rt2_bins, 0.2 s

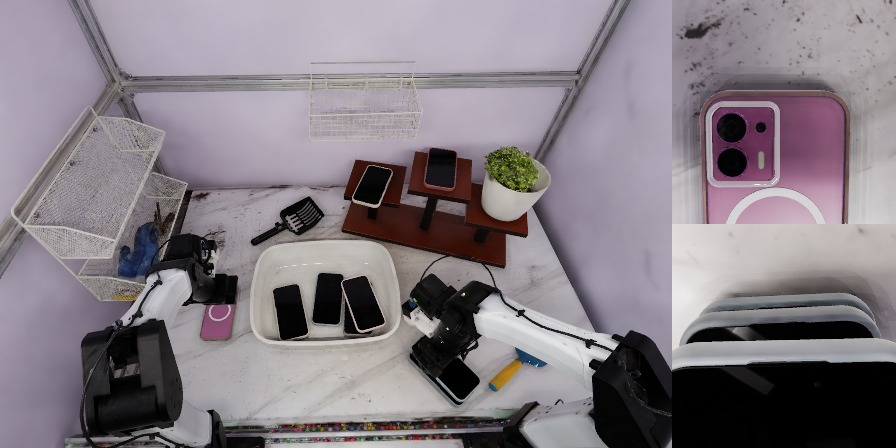R 176 -169 59, 0 2 -100, 61 -79 -1, 75. L 333 346 69, 35 -2 -94, 0 -100 2, 88. Camera -116 57 878, 64 -1 -77, -2 -100 0

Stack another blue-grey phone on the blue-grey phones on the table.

0 128 129 125 130 127 128 74 128 128 128 128 128 128 0
